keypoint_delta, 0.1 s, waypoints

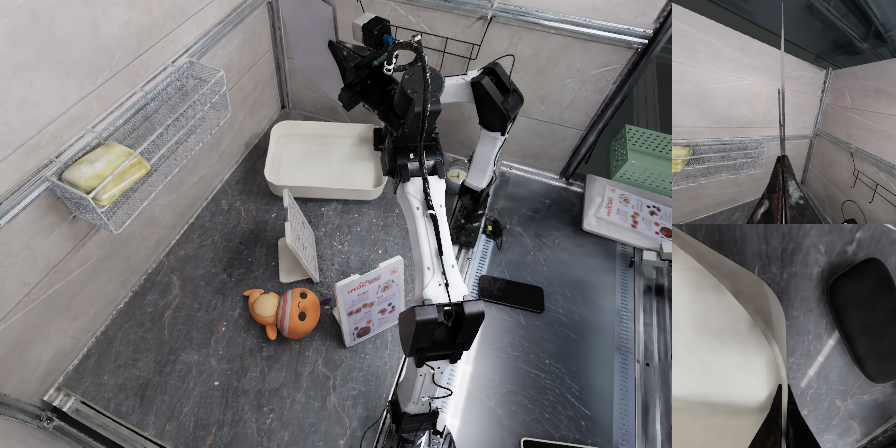R 150 869 908, -11 99 10, 99 11 -3, 2. L -1 348 616, -67 -31 68, 74 -19 64, 2. Camera 955, 0 80 60, 100 0 0

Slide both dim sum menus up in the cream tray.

R510523492518504468509500470 L505488491484489480492492486
